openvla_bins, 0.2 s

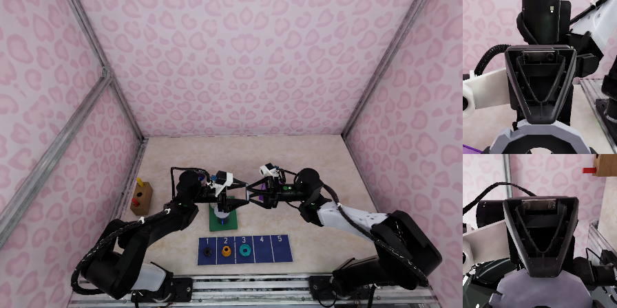R 64 130 710, -100 2 0, 1 64 77, 61. L 44 131 711, 100 -2 0, 2 77 -64, 61. Camera 884, -1 -64 -77

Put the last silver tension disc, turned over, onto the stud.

128 128 128 128 128 128 156 128 128 128 128 128 128 155
